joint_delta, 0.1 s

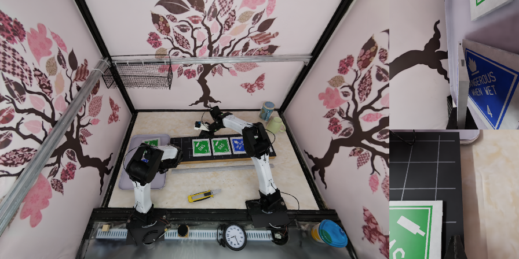R joints 21 132 103 -40 -40 -59, 443 -20 60, 4 70 -71, 100 -5 0, 0. L joints -31 113 59 -71 -58 -40, 262 315 64, 17 89 -42, -8 -41 -91, 7. Camera -148 54 902, 61 -4 -79, -10 -99 -3

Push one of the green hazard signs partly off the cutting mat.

R499506493515500499500 L505489489543516531513
